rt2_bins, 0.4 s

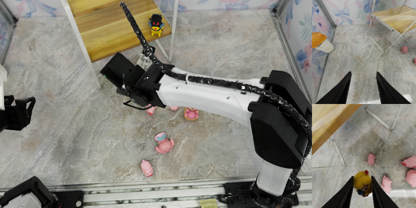R 327 44 111, 61 14 -78, -20 -92 -32, 36. L 253 345 174, 81 -12 -57, -15 -99 0, 59. Camera -41 -4 701, 45 -2 -89, -5 -100 0

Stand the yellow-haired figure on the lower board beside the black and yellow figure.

0 143 110 156 127 72 126 164 128 128 128 128 128 128 89
